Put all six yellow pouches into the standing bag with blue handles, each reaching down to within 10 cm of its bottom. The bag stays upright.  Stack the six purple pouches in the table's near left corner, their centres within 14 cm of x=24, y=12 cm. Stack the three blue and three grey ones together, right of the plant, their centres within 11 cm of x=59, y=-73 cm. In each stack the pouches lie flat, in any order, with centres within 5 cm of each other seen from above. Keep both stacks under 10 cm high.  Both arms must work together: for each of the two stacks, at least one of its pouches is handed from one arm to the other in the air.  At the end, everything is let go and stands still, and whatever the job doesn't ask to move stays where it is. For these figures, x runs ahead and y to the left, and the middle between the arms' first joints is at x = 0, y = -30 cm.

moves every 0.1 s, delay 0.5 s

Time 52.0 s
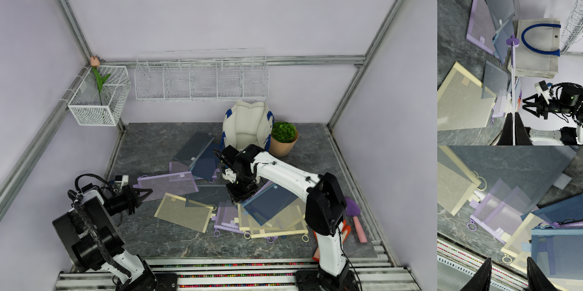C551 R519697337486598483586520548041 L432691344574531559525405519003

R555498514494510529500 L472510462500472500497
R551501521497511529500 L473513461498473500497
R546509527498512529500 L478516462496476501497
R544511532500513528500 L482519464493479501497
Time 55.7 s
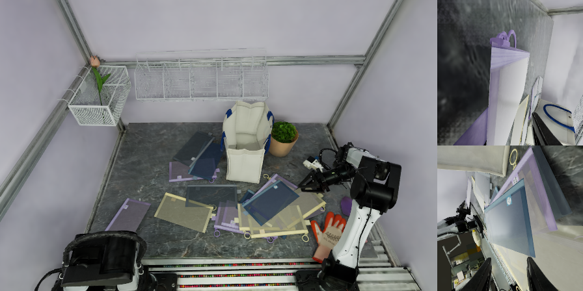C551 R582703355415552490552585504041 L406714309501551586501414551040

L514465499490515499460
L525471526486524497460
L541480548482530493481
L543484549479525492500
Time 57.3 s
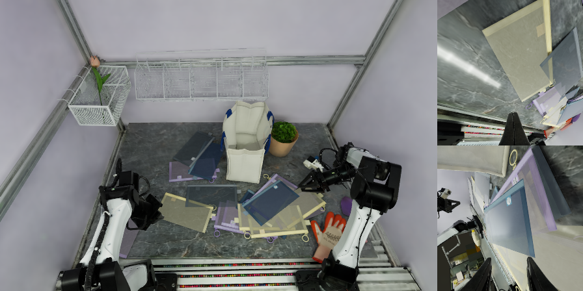C551 R582703355416553490553585504041 L449698325535593514561466572000

L573500515507497514500
L575502511508498514500
L574506506510497513500
L574508504511497512500
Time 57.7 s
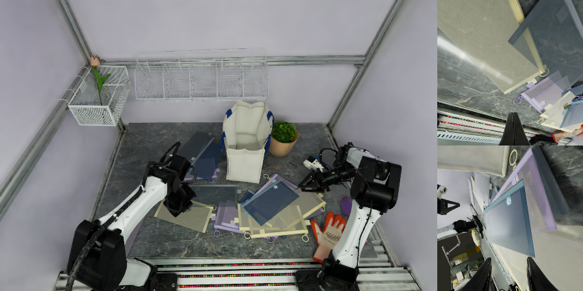C551 R582703355416553490553585504041 L474697331523597502573482565000

L566509500511497511500
L559509499512497510500
L543507499511497508500
L532505499510497506500
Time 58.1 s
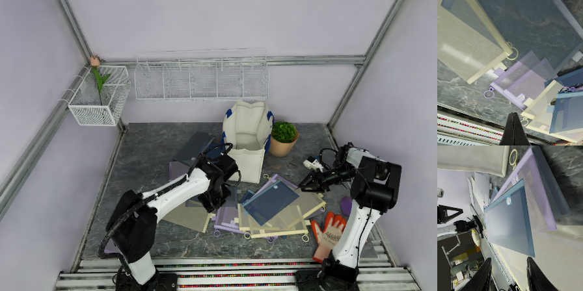C551 R582703355416553490553585504041 L500698333510599502580491559000

L515501502508496504500
L506499505507496503500
L502498506506496502500
L503498506505497501500
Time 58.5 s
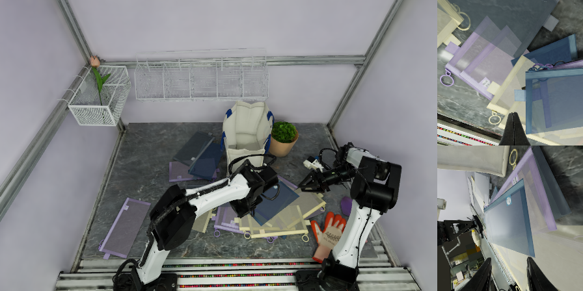C551 R582703355416553490553585504041 L524702331500600509583495556000

L505498505505498500500
L505499505505498500500
L504500504504498500500
L504500502
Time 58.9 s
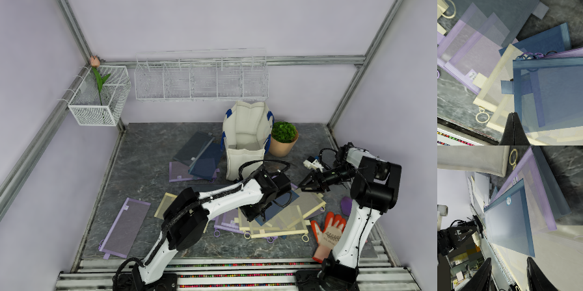C551 R582703355416553490553585504041 L528703330496599512583496556000

L504500501
L503499501
L503499501
hold
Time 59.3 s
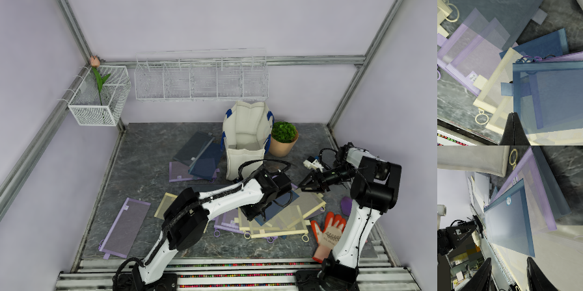C551 R582703355416553490553585504041 L528703331495599515582496557000

hold
hold
hold
L503511501499501502500
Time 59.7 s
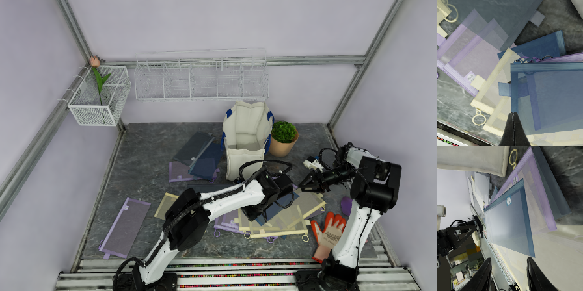C551 R582703355416553490553585504041 L529703331495598517581495558000

L507522502498501503500
L506524502497501504500
L503519500498501504500
L501507499
L501500499
L500498500
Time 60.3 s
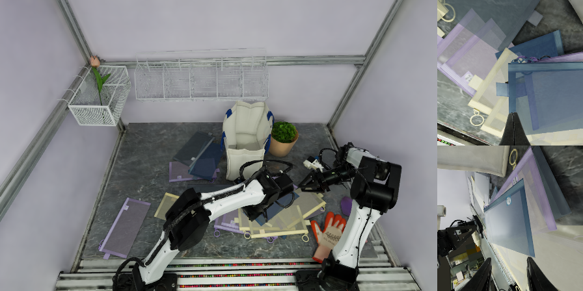C551 R582703355416553490553585504041 L530704332495598517581494558000

hold
hold
hold
L499500500
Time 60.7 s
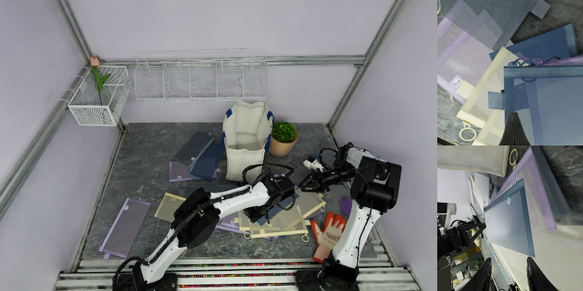C551 R582703355416553490553585504041 L531711332491599515581499558000

L499501500
L499505500499500501500
L499509500498500502500
L500511500498500502500
L500511500
L499507500
L499504500
L500503500
L499503500
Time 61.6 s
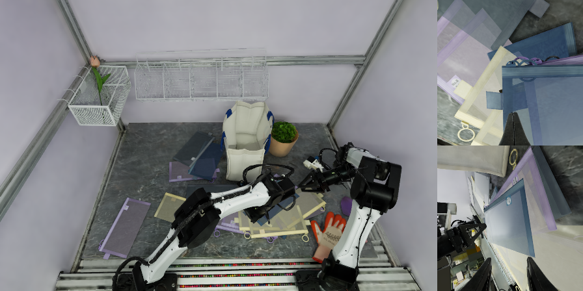C551 R582703355416553490553585504041 L532712332491599514581499558000

L499503500
L499503500
L499503500
L500503499
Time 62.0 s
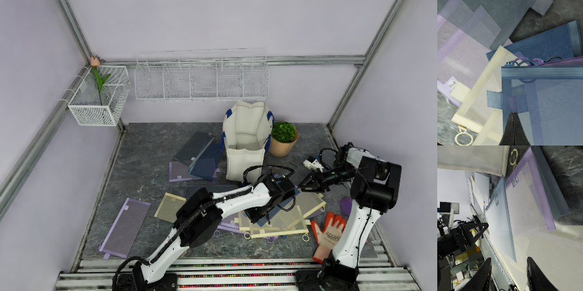C551 R582703355416553490553585504041 L532713332490599514581500558000

L500503499
L500503499
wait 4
R497501503500499500500
R493501506
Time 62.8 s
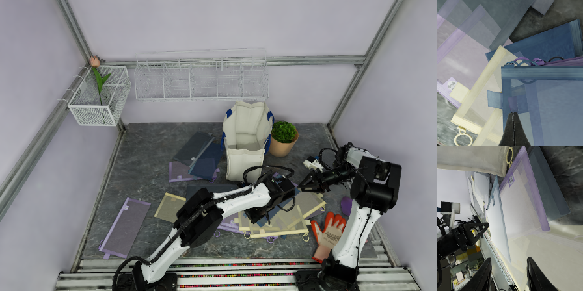C551 R582703355416553490553585504041 L532714332490598514581501558000

R489501506
R488501506
R479502504
R471502502
R467501501
R467499503
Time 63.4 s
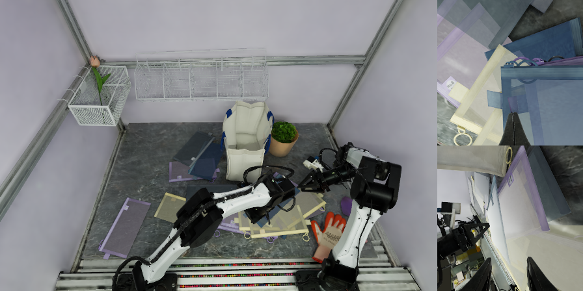C551 R582703355416553490553585504041 L532714332490599513582500558000

R478499507503502501500
R489499508502502502500
R495499509502502502500
R497499507502502502500
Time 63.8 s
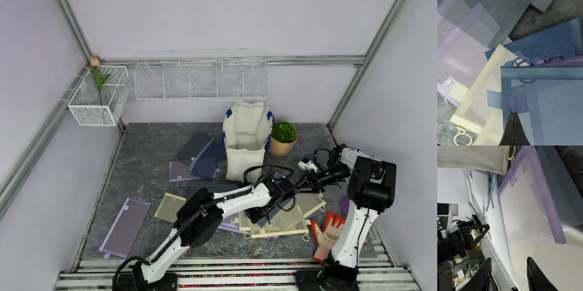C551 R576705354417554487554584503041 L532714332490599513582501558000

R497499506502502502500
R494488506502501502480
R491478503501501502480
R487463501501500501475 L499493500
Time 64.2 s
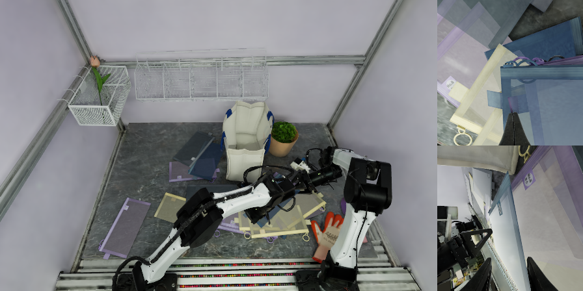C551 R570705354417554487554584504041 L532714332490599513582501558000

R483451500501500501486 L499486500
R483451499500500501486 L491466494
R486459497499501501493 L484449489
R492475497497501500500 L477436484
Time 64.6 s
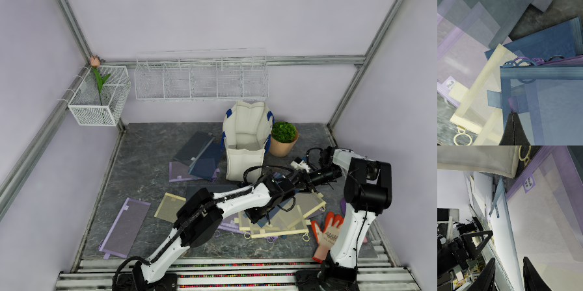C551 R569704355417554489554584504027 L532714332490599513582501558000

R495484496496501501500 L474424482502500497500
R501478493497500501500 L485443490501498495500
R507469488 L496469497499496495500
R528459495504508498498 L507493504497494494500
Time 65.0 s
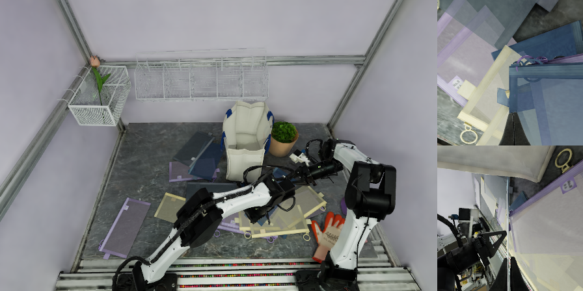C551 R565691356416554490553584508004 L530712331488599512582503558000

R549454502509516494498 L514503508496492493500
R563454505511523490498 L517508512496491492500
R566457504511525488498 L519509514497491491500
R560465502509526487498 L520508514498491490500
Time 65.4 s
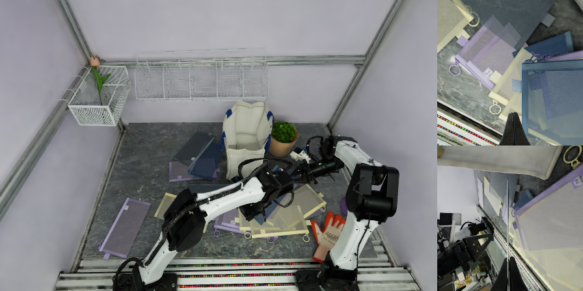C551 R564686354416554489553584504003 L525697328490599512582501558000

R558470503508526487498 L522507513498492490500
R555476507508527486498 L522506513499492490500
R555478511509529486498 L521505513499493491500
R551482514509531486498 L517502511499493492500
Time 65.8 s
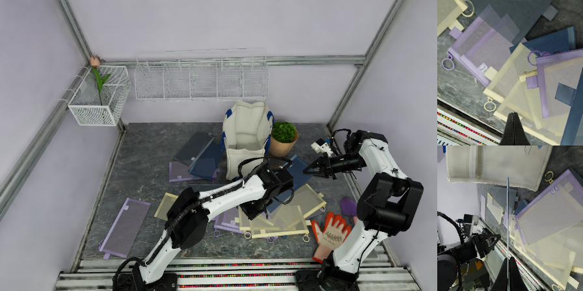C551 R580673356419558512558581503003 L528700329493600507579502561000

R548485516509532486498 L515498510500494493500
R544492518507533488498 L511495508501495494500
R544495522508535489498 L508492507501496495500
R542500526508537490498 L506491507502497496500
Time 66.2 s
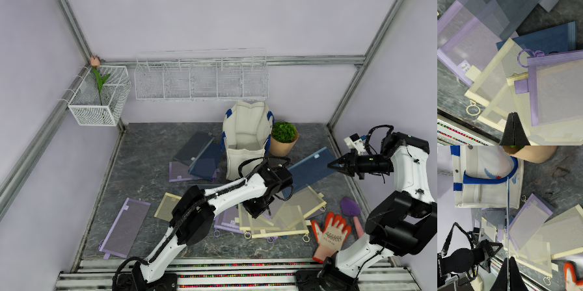C551 R597662356434563539566574492003 L533705331498600503576500566000

R541501528510538490498 L505492507502497496500
R539503531511539491498 L505492507502497496500
R536503534514540492498 L504492506502497497500
R535505536516541494498 L503492505501497497500
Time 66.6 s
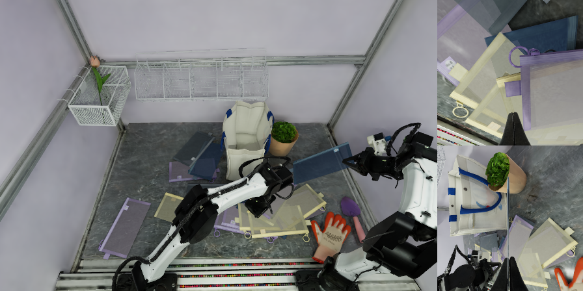C551 R608658357456566561569568476003 L535707332501600501574498568000

R535506536518542495498 L503493504501498498500
R533506537521541498498 L501495502
R532506538523541500498 L500496500
R530508540526539504498 L499498499
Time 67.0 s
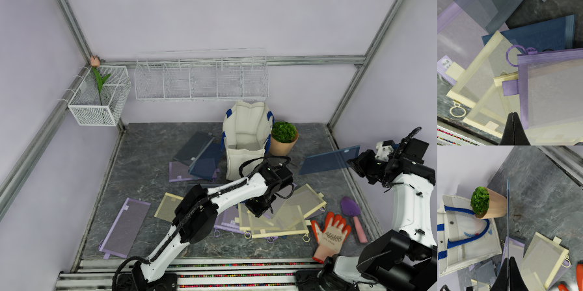C551 R615663361482567572561565455003 L536707333503600501573497568000

R528512542529538507498
R523522545530534513498
R517526546531530517498
R509520545531523518498
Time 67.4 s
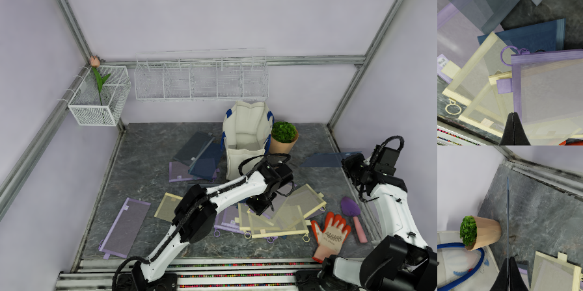C551 R617675367507563577544568441003 L537706334505600502571495570000

R502515544531519517498
R497507534526513514498
R496505526521510511498
R500497515515508506498
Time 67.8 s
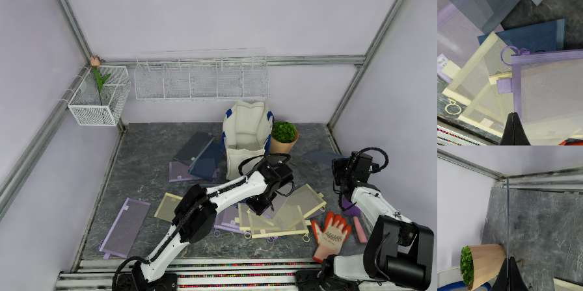C551 R620690376524555580517578440003 L537706334505600502571495570000

R504493510512506502498
R506490507509506499498
R507490506508505498498
R507493505506505497498
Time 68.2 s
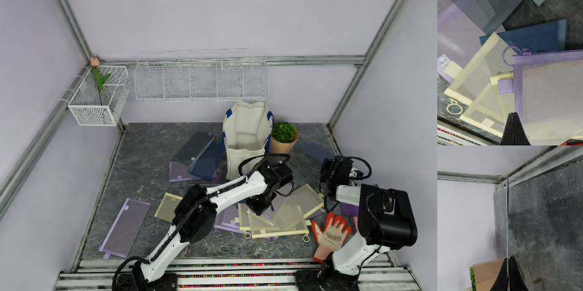C551 R618701387527545585493589455003 L537706334504600502571496570000

R506494504505504497498
R505495503504503497498
R503493503504502498498
R502494502503501499498
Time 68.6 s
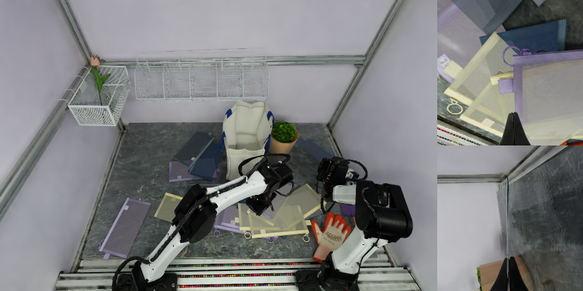C551 R617702389527541587487591461003 L537706334504600502571496570000

R501497501
hold
hold
R499502500
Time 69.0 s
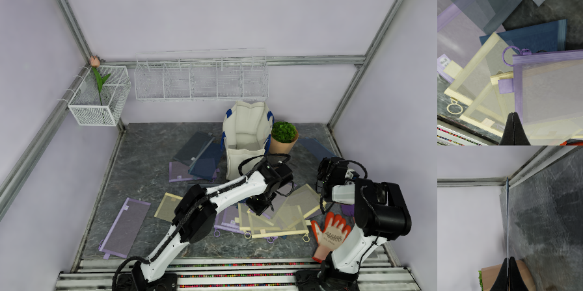C551 R618701390530538587488592464003 L537706334504600502571496570000

R499502500
R499502500
R499502500
hold
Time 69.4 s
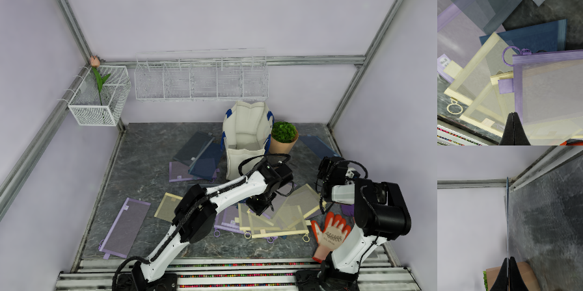C551 R618699390531535588488594467003 L537706334504600502571496570000

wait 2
R500513502 L503509503500500501500
R502525503 L506518505499500502500
R501524503 L505521505
R501513502 L501528502497500505500
R500506500500500500539 L497530499496500506500
R501506499499500500540 L497527499497500505500
R500513497492500502526 L497522500497500504500
R500520497487500505500 L497519500498500504500
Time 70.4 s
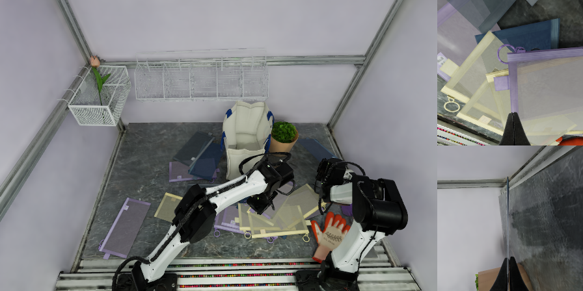C551 R619705391531537587488593465003 L538704335506600504571493570000

R500527496481500507500 L497520500498500504500
R500529497479500508500 L497520500498500504500
R495523485480500507500 L497521500497500504500
R491518473481500507500 L497521500497500504500
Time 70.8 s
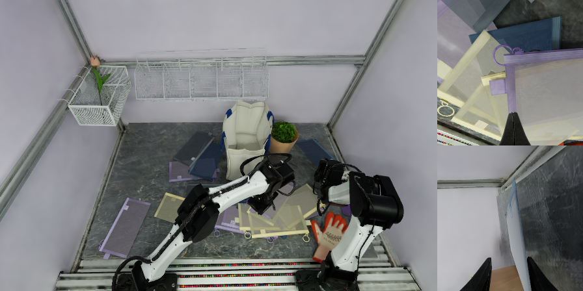C551 R619708391531537587488593465041 L539707335505600503571495570000

R488512462482500506500 L497520500498500503500
R488500460485500506500 L498517500498500502500
R488479464490500504500 L498519500
R488464469493500503500 L495523499
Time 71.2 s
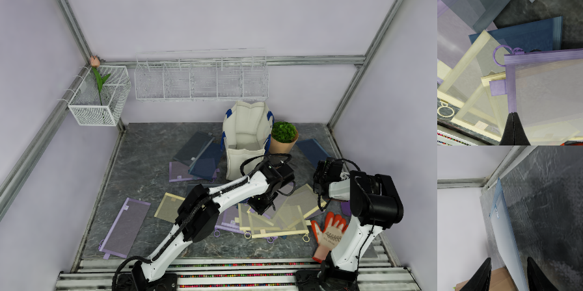C551 R618714391529552581483586451041 L539708335504600502571495570000

R482467475496489502500 L495522498498500503500
R476478479497478502500 L496517498
R470496479496468502500 L497513498
R466503478496463502500 L497513498
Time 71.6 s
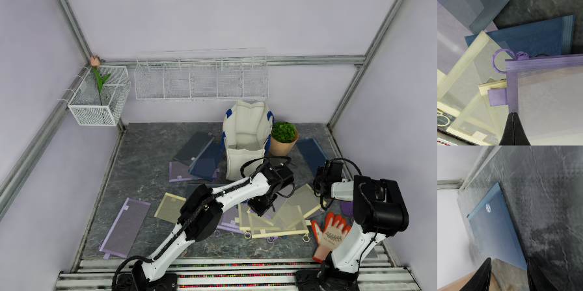C551 R616717381526566571478575438041 L539712336502600501571498570000

R464498479500461501500 L497513498
R461491481504459501500 L497512498
R459488481507458501500 L497511498
R459488479508458502500 L497510498
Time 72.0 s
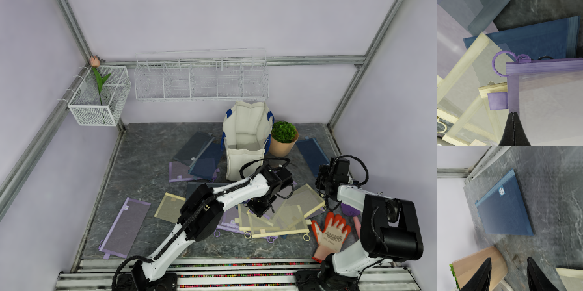C551 R610707376516567573483574435041 L538714336502600501571498570000

R458490476509458502500 L497509499
R457490473511459503500 L497509499
R458490473512461503500 L497508498
R461489473512464504500 L497508498
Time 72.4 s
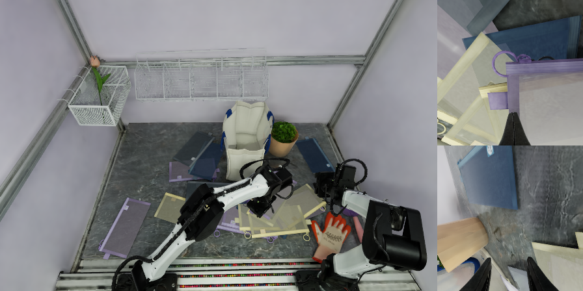C551 R601708370490569572504573431041 L538715336502600501571498570000

R469488478511471504500 L497508498
R475489481510477504500 L497508498
R483492486507485503500 L497508498
R489494490504490502500 L497508499
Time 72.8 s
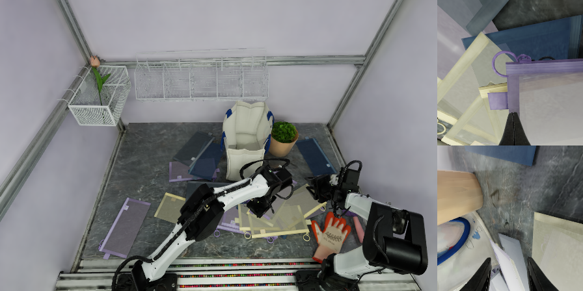C551 R591708364461564567526577442041 L538715335502600501571498570000

R493495493503494502500 L497508498
R495495494502496502500 L497508498
R496495495502497502500 L497508498
R497495496502497502500 L497508498
